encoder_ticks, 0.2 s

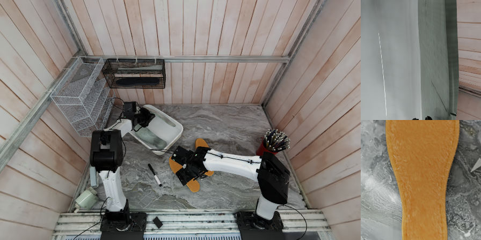R joints 61 103 75 -52 5 24, 191 7 88, 15 12 -98, 59 -81 0, 87. L joints 0 119 83 -4 33 -66, 545 212 127, 64 -54 -54, 42 -34 84, 5. Camera -122 49 892, 64 0 -77, -1 -100 0
2741,3221,2900,1459,2109,2326,87,2047,3400,2990,2008,2425,1292,5

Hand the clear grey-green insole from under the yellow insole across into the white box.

2731,3288,2887,1524,2108,2309,87,2048,3434,2944,2080,2425,1291,0
